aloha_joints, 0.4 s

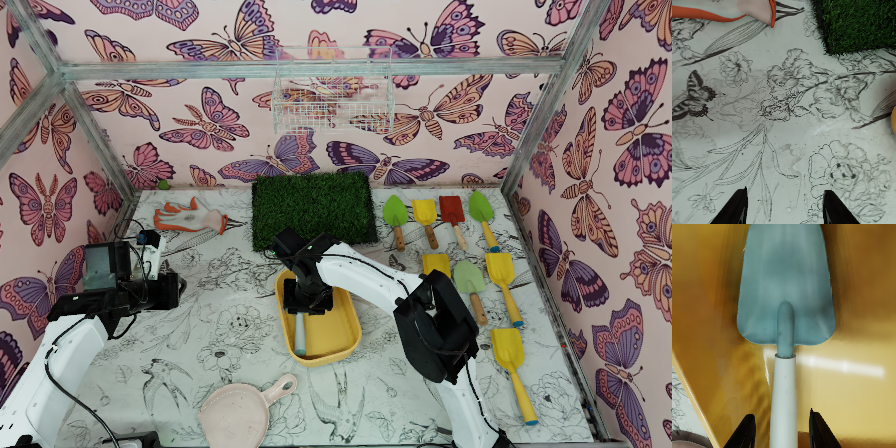R joints 45 121 99 -58 -6 43, 303 29 70, 4 21 -98, 5 -98 -20, 32. L joints 5 67 50 -35 12 5, 320 295 163, 62 -17 -76, -11 -99 13, 46. Camera -107 -40 888, 63 -1 -78, -2 -100 0
[0.083, 1.173, 0.880, -0.608, 0.217, 0.082, 0.51, 0.786, 2.114, 1.731, -1.010, -0.107, 0.757, 0.35]

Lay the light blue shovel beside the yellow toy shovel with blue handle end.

[0.083, 1.173, 0.880, -0.608, 0.217, 0.082, 0.50, 0.790, 2.136, 1.629, -0.846, -0.101, 0.770, 0.36]
